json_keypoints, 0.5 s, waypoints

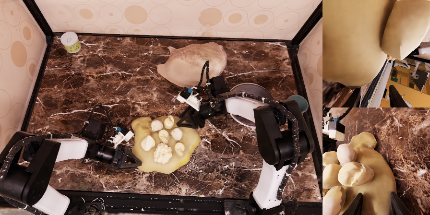R 327 -76 38, -7 81 -58, 83 -28 -49, 43. L 161 92 39, -22 -89 -39, -1 -40 92, 42. Camera -2 8 866, 42 -1 -91, -1 -100 0
{"right": {"points": [335.3, -172.7, 107.9, 300.5, -66.9, 53.2, 352.6, -84.5, 22.5]}, "left": {"points": [187.5, 199.8, 85.8, 160.5, 80.3, 67.3, 161.2, 104.7, 10.8]}}

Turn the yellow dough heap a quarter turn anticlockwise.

{"right": {"points": [340.4, -186.0, 105.2, 294.2, -86.7, 47.1, 344.5, -102.3, 13.8]}, "left": {"points": [183.9, 217.2, 90.8, 161.6, 97.1, 69.9, 168.1, 121.5, 13.6]}}
